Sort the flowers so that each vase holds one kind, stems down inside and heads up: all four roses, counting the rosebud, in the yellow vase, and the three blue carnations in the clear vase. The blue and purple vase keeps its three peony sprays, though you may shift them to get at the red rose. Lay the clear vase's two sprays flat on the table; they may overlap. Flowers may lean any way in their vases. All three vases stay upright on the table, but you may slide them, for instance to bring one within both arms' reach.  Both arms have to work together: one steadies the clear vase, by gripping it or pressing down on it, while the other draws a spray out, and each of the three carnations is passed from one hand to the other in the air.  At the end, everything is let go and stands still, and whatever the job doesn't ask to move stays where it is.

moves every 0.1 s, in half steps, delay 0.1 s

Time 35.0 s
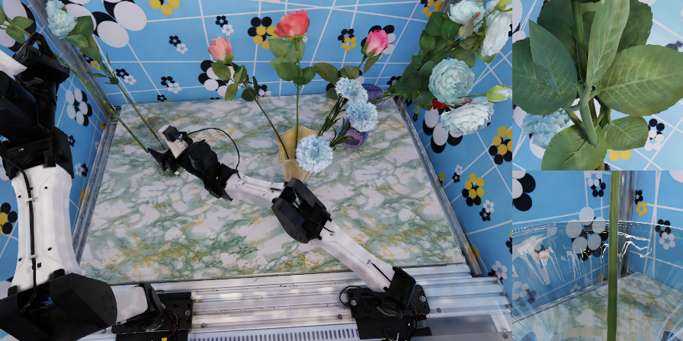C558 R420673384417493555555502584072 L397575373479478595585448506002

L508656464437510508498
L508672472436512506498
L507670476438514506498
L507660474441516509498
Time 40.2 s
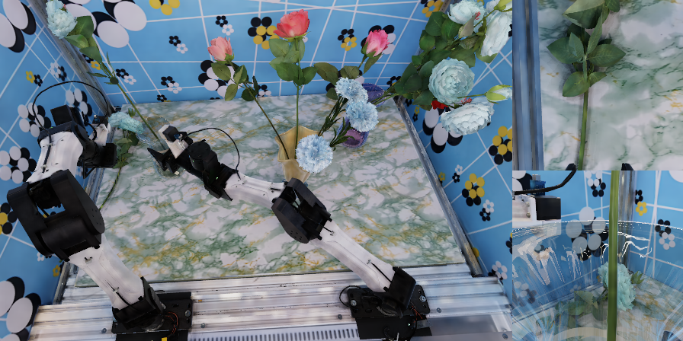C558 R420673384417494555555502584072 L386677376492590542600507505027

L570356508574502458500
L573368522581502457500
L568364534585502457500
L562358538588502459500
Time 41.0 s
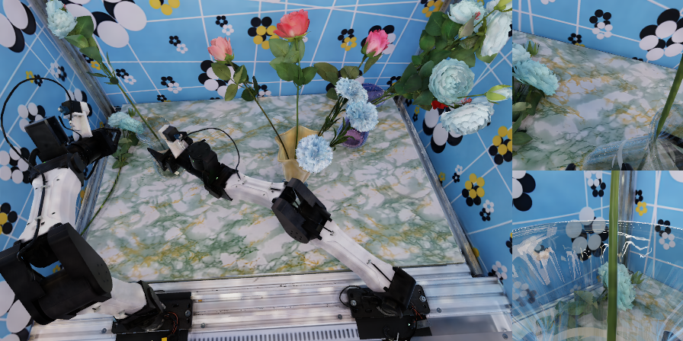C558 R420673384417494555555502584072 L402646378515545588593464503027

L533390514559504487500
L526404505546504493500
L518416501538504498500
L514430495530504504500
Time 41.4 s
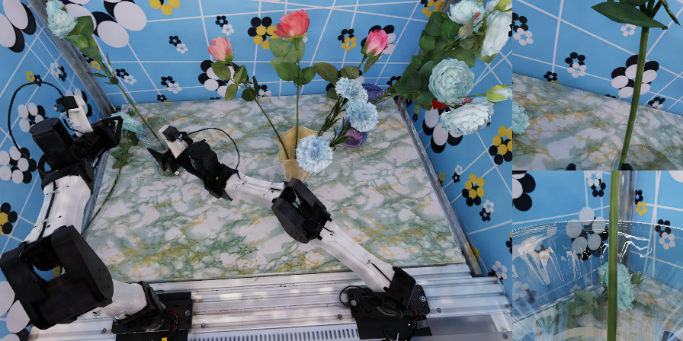C558 R420673384417493555555502584072 L405638381517526595589455496027

L513442491524504505500
L513452489520504507500
L513456489518504507500
L513458487518504507500
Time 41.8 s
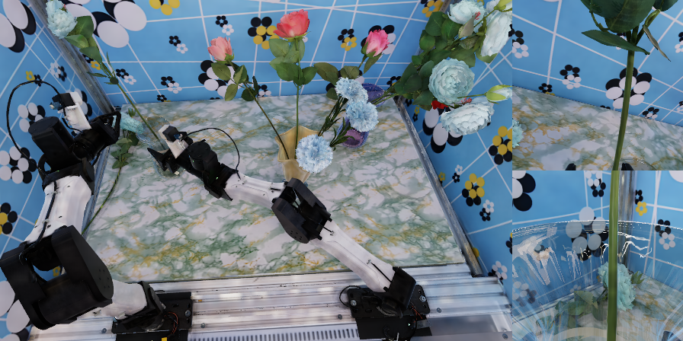C558 R420673384417494555555502584072 L405635382517521596589454494027

L511462491516504507500
L506474494510504505500
L502490498
hold
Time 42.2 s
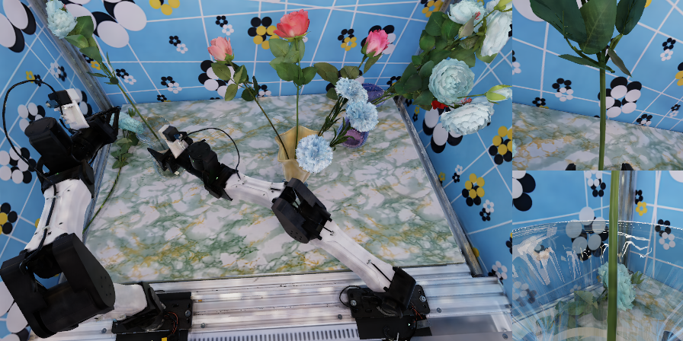C558 R420673384417494555555502584072 L407630380518514597590457489027

L498504500
L498504502
L496504502
L496504502
L498504502
hold
L498504502
L498504502
L498504502
L505506522
L508508543
L514510569
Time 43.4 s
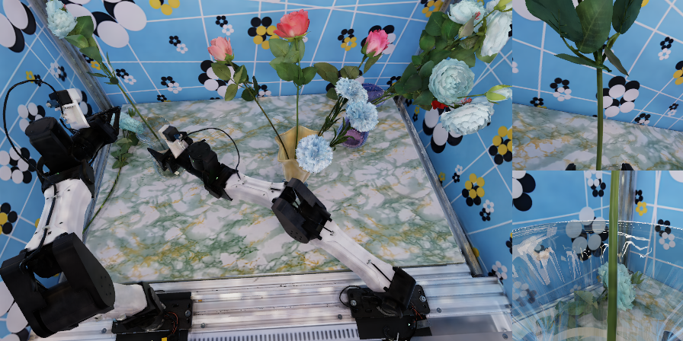C558 R420673384417494555555502584072 L407630381520515597589457488027

L515506583502498502500
L512498577506496502500
L504492566508494502500
L499486548508492502500
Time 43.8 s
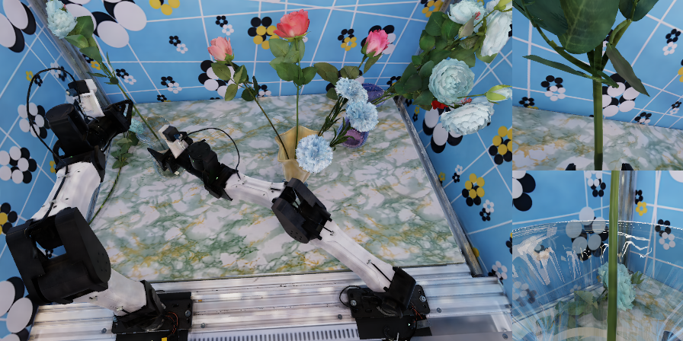C558 R420673384417494555555502584072 L411634393522518596589456487027

L496484540508494502500
L495482526508494502500
L493484518506496500500
L495488510506496500500
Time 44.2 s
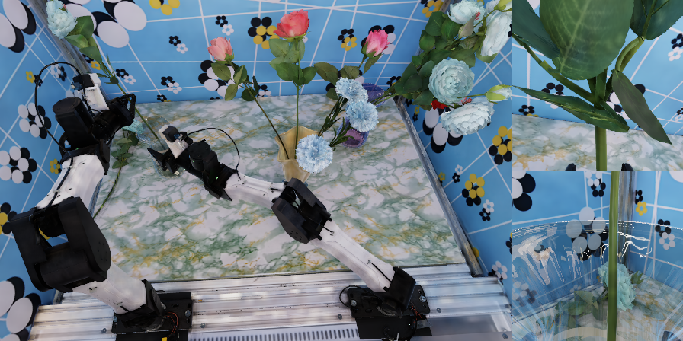C558 R420673384417494555555502584072 L412634397521517596590457488027

L495488510506496500500
L497488510506496500500
L497490510
L498492508
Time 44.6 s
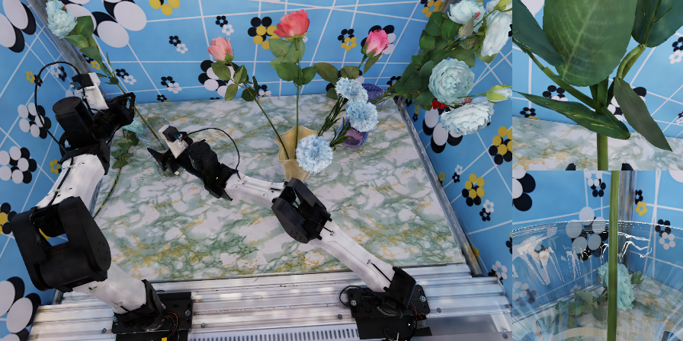C558 R420673384417494555555502584072 L411633398520516597590457489027

L498494506
L498494502
L500494500
hold
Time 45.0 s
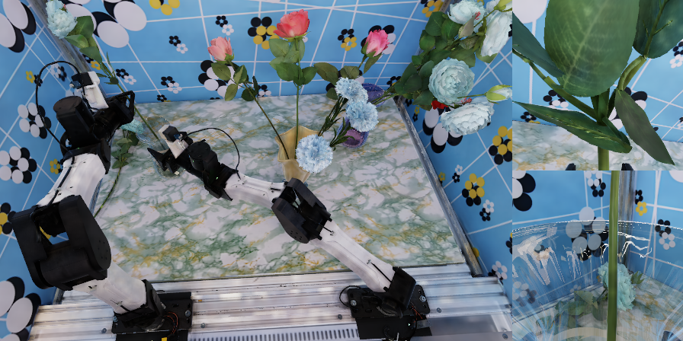C558 R420673384417494555555502584072 L411633399519514597590457489027

hold
hold
L500500500498502500473
L500500500498502500473
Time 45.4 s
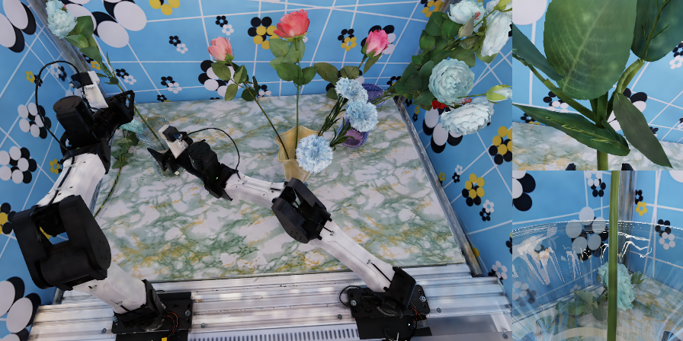C558 R420673384417494555555502584072 L411632399518514597590458489018

L500502500498502500490
L498510498
L498510498
L500508498
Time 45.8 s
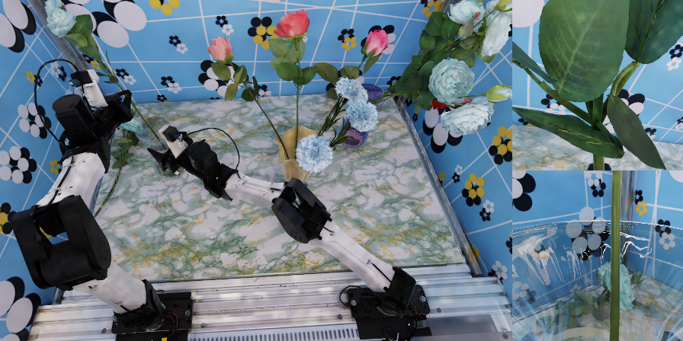C558 R420673384417493555555502584072 L411631399519514597590457488003

L500506500
L500506500
L498486498
L494466496500498498497
L494446496
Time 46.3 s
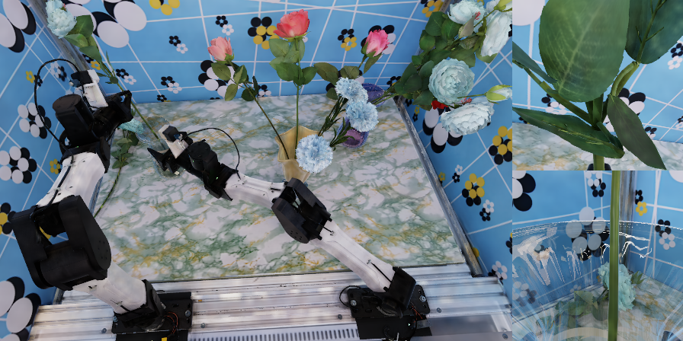C558 R420673384417493555555502584072 L411631399519515597590457489003

L490430493502498496497
L484402491506498494497
L479382489508498492497
L473352488511500491497
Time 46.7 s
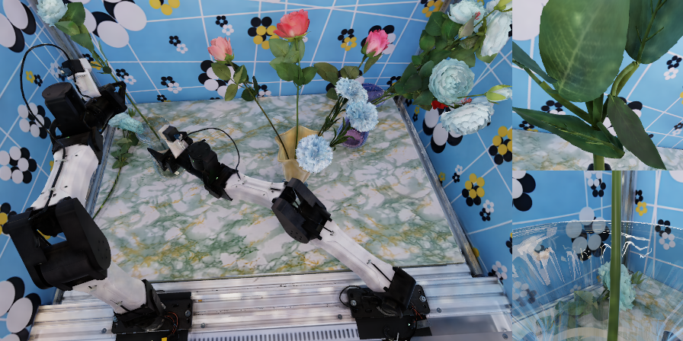C558 R420673384417493555555502584072 L409622400518514597589456490003

L469334490511500489497
L466340494505502486497
L466366498497504482497
L474420499487506477497
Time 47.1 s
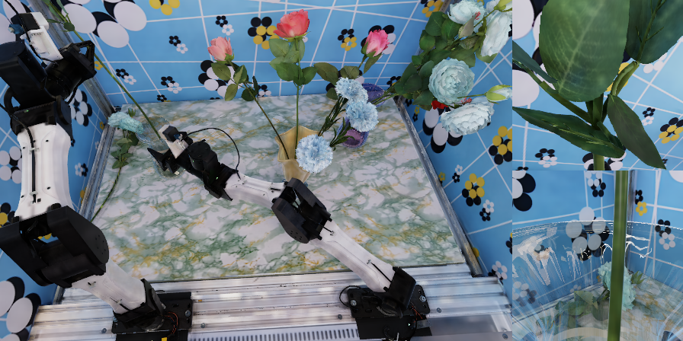C558 R420673384417493555555502584072 L403591399516502599589457486003

L480460497479508475497
L490494493475510477497
L494504492475510479497
L501514486477510483497
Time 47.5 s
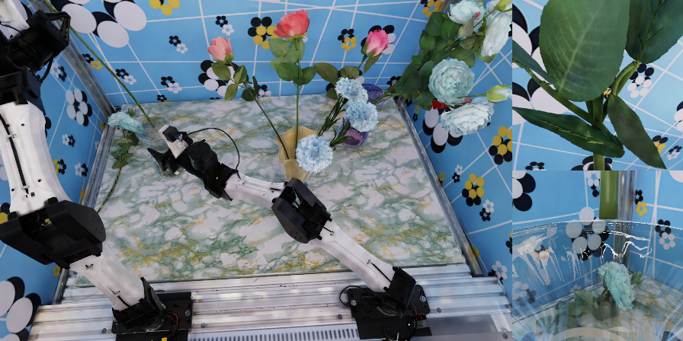C558 R420673384417493555555502584072 L399578399518504598586450486003

L503516482479510485497
L508534472475514489497
L510550465470518492497
L517594451460526502497
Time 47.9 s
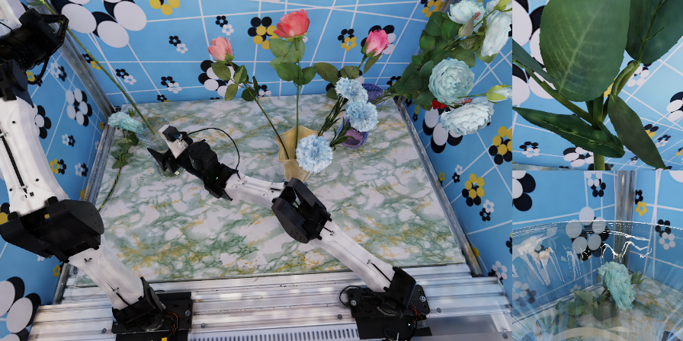C558 R420673384417493555555502584072 L399579396523512597582444488003

L525630443449532509497
L529664440443538515497
L532682438439542521497
L527694441439544523497
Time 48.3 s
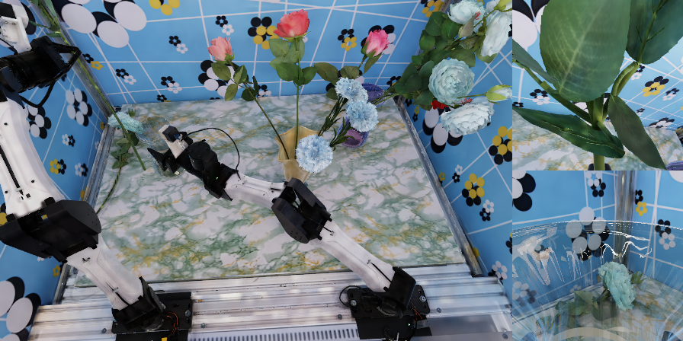C558 R420673384417493555555502584072 L401596390533535588583446491003

L525696443440546527497
L519696445442546527497
L515692447444544531497
L511694453444544531497
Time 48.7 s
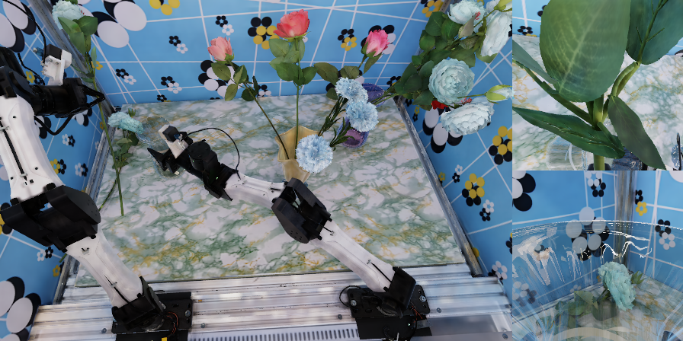C558 R420673384417493555555502584072 L403625384542563566588454488003

L508696458444544529497
L504694466446542527497
L498694466448540525497
L494680468455534521497
